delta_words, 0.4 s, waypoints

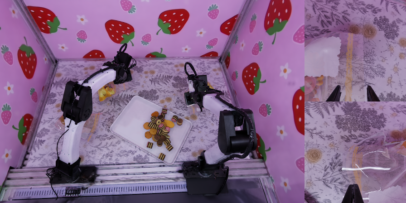R 223 821 561, -6 82 57, 98 -6 20, 2. L -153 824 688, -2 85 52, 96 -13 24, 37. Camera 913, 1 84 54, 100 -2 0

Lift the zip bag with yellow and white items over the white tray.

R down 1 tipaway 0 open 28 L near 2 tipaway 0 close 37
